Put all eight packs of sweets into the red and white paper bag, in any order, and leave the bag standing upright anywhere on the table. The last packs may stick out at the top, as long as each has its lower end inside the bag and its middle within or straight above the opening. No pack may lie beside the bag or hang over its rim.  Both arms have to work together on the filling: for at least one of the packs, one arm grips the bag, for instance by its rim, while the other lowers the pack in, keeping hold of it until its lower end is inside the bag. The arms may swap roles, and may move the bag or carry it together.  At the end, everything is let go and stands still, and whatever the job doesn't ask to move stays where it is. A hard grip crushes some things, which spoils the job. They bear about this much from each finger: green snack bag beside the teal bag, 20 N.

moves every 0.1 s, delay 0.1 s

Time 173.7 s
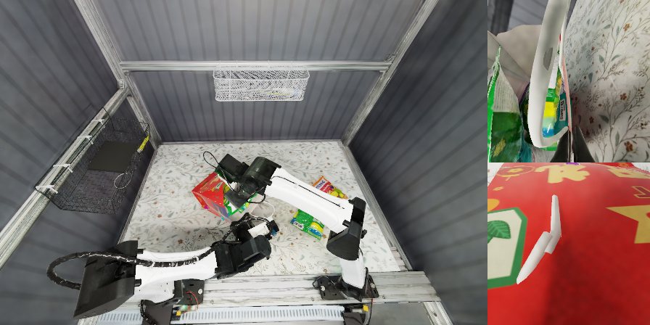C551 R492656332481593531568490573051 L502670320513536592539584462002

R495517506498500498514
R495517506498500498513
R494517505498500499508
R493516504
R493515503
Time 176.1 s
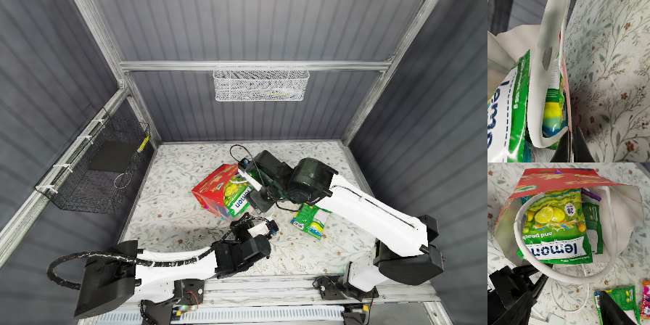C551 R510635321470587540571492570063 L502670320512537592538584462002

R548502511502517497500
R546508515503520499500
R545510513505522502500
R537505507505517503500
R536504505507519505500
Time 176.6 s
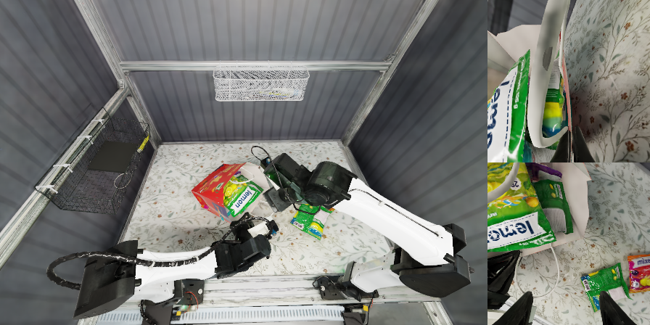C551 R526640325483587546583487554063 L502670320512537592538584462002

R535507503509520506500
R533509501507518504500
R535510501508520504500
R535512501509521505500
R534513498508520505500
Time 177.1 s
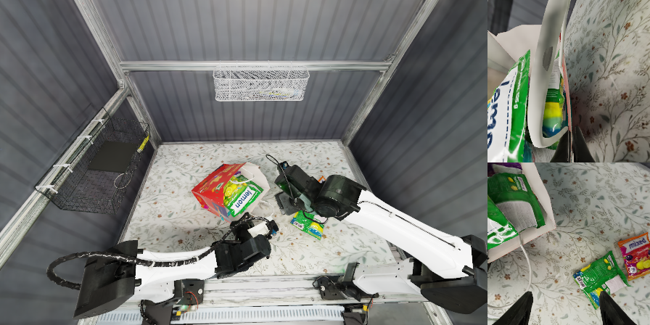C551 R536647325492584554593487535063 L502670320512537592538584462002

R536514498508521505500
R536514499509522506500
R535514498508520504500
R537515497508521504500
R537516497509522504500
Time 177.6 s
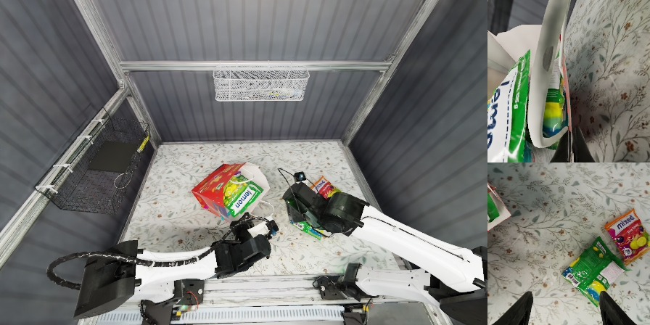C551 R547656324501581559598487515063 L502670320512537592539584462002

R535515497508520504500
R536518497509522504500
R536520497510523504500
R532518497509520503500
R529520498509521503500
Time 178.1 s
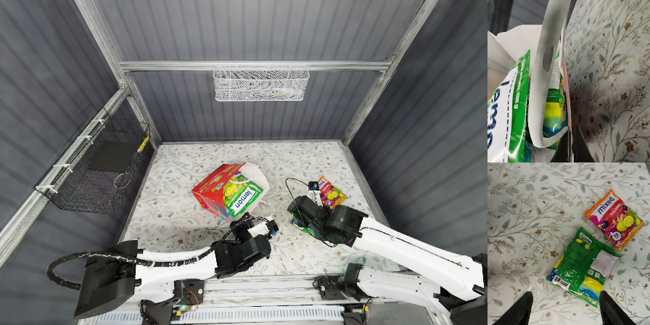C551 R558667322515576563599490489063 L502670320512537592539584462002

R525519499509521504500
R524521499508520503500
R519520499507518502500
R514517500507515501500
R511514500506513500500
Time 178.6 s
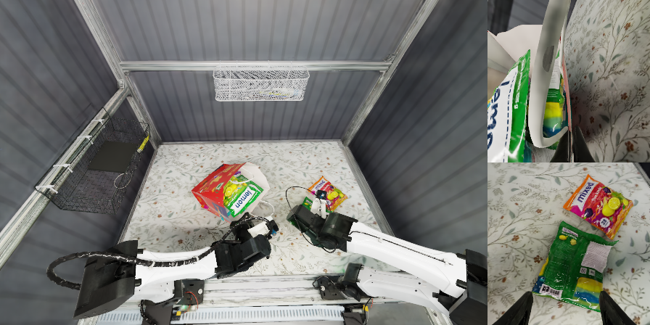C551 R564676321525573563595495468063 L502670320512537592539584462002

R511511500506511500500
R510508499505509500500
R510507498504507499500
R509507497503506498500
R509507497503506497500
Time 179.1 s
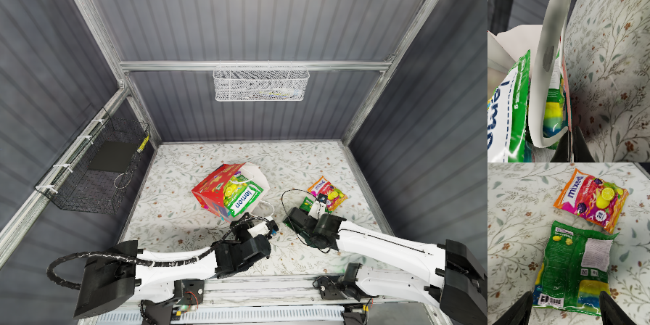C551 R565681322531572563590499457063 L502670320512537592539584462002

R510508496503506497500
R510504496502504497500
R510501496502503497500
R510498496502501496500
R510498496501501496500
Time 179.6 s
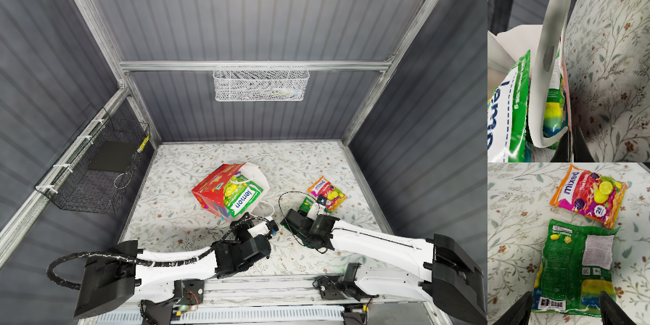C551 R565684322533571562588501452063 L502670320512537592539584462002

R511499496501501495500
R511499496501501495500
R510499496500500496500
R507498497500500497500
R504498498
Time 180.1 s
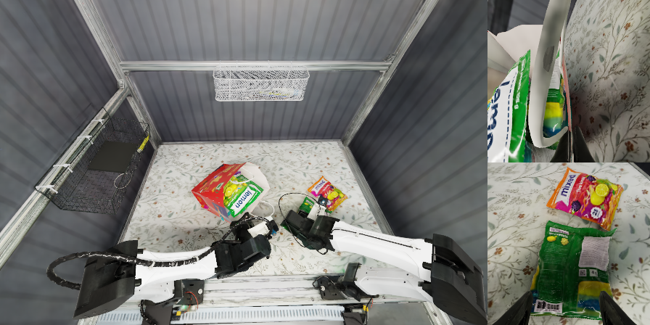C551 R566684322535570563588500452063 L502670320512537592539584462002

R502497499
R501499499
hold
hold
hold
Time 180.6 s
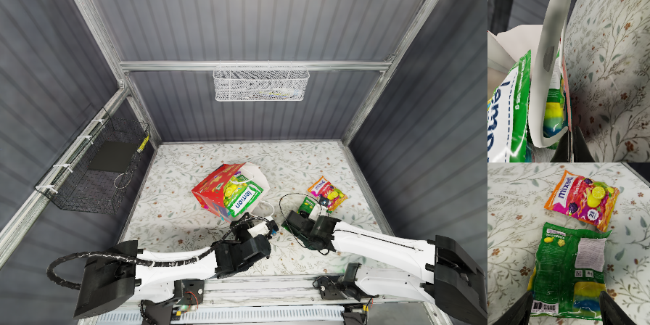C551 R567683322536569563588499452063 L502670320513537592539584462002

hold
hold
hold
hold
hold
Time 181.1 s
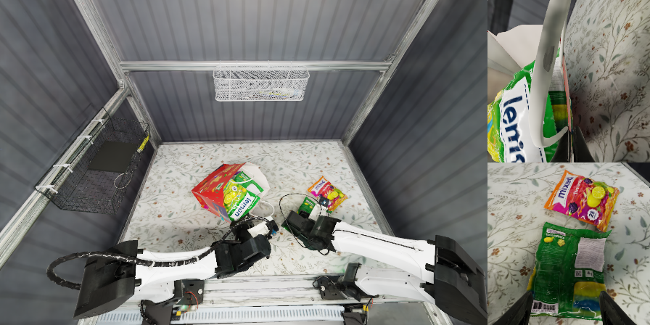C551 R567683322536569563588499452063 L502670320513537592539584462002

hold
R504512505
R508522510
R510527513
R505525515500500501500
R498521515
